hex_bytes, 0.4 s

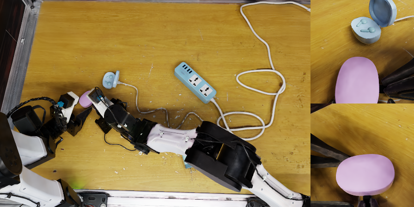R -200 778 260, -73 41 55, 64 11 76, 8. L -246 777 261, 53 42 74, 80 6 -60, 51. Camera 793, -1 95 33, 100 1 0

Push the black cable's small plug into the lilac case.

80E80B7FE806813807FD984F7FB7AD8027FC804628
